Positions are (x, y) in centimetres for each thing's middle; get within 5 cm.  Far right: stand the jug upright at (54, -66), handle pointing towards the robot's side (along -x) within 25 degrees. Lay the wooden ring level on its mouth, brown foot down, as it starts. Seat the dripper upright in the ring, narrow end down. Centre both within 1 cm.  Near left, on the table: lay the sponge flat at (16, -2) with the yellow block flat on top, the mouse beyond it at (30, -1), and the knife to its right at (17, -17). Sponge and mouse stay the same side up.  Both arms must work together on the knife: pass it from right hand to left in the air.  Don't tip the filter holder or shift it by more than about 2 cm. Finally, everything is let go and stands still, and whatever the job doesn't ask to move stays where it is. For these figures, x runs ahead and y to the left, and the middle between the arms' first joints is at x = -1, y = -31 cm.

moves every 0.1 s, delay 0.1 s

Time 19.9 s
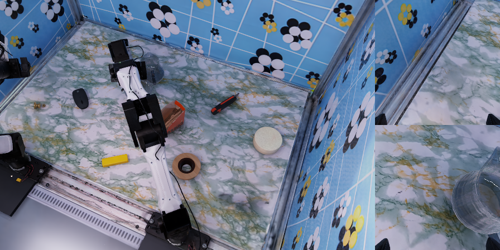C558 R448729453493576565599499513086 L347706442490565575599504511093

R532462508509504503506
R526462507509503503506
R524462508509503503500
R520462508510502503500
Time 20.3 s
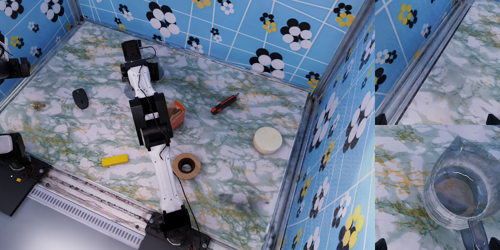C558 R458731454496577563600498508091 L347706442490565575599504511093

R520461508510502503500
R514460507510502503500
R508460510511501503500
R503462511511500503500
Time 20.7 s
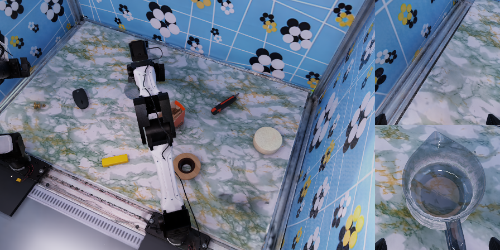C558 R464732454498578562600498505091 L347706442490565575599504511093

R503464513511500503500
R504466514510500503500
R504469515510500502500
R504471517510500502500
